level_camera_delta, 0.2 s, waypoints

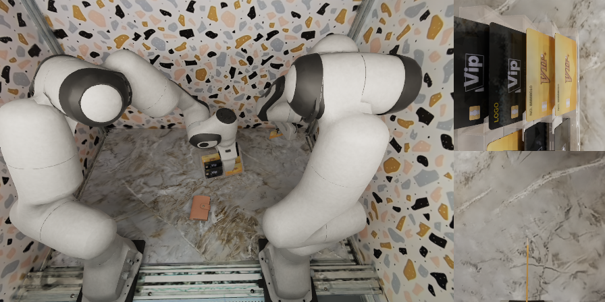R 257 694 717, 1 100 5, -35 -4 93, 1. L -4 739 602, -4 98 20, 27 20 -94, 4. Camera 868, 2 76 65, 100 -2 0

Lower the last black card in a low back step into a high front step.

R500500500500500500499 L529505525503500502504
